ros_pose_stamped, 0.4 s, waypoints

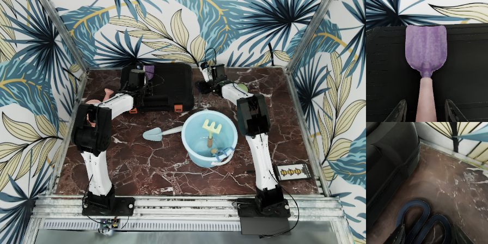R 621 -95 22, 64 38 -67, 51 -86 0, 55. L 543 199 105, 79 -1 -62, -2 -100 0, 47. Camera -141 -10 940, 50 2 -87, 1 -100 -2
right_pose: {position: {x: 0.6206, y: -0.0954, z: 0.0219}, orientation: {x: -0.882, y: -0.240, z: -0.391, w: 0.109}}
right_gripper: {position: 0.0549}
left_pose: {position: {x: 0.5433, y: 0.1994, z: 0.1048}, orientation: {x: 0.899, y: -0.007, z: 0.437, w: 0.004}}
left_gripper: {position: 0.0473}

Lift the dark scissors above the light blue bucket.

right_pose: {position: {x: 0.6081, y: -0.1036, z: 0.0461}, orientation: {x: -0.887, y: -0.239, z: -0.381, w: 0.102}}
right_gripper: {position: 0.0538}
left_pose: {position: {x: 0.5208, y: 0.1916, z: 0.1682}, orientation: {x: 0.902, y: -0.009, z: 0.432, w: 0.005}}
left_gripper: {position: 0.0485}
